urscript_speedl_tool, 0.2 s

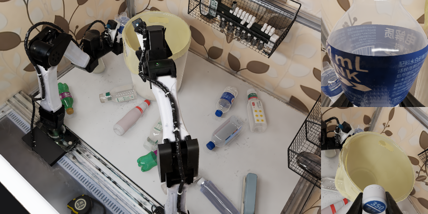R -26 696 736, -10 47 88, 88 -36 30, 28. L -160 896 1017, 64 11 76, 75 8 -65, 58. Camera 1065, 0 82 57, 100 0 0

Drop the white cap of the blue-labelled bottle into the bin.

speedl(in_tool([0.022, 0.026, 0.054, -0.07, 0.16, 0.10]), a=5) # right
rq_move(254) # right
speedl(in_tool([-0.047, -0.018, 0.114, 0.25, -0.04, -0.07]), a=5) # left
rq_move(207) # left
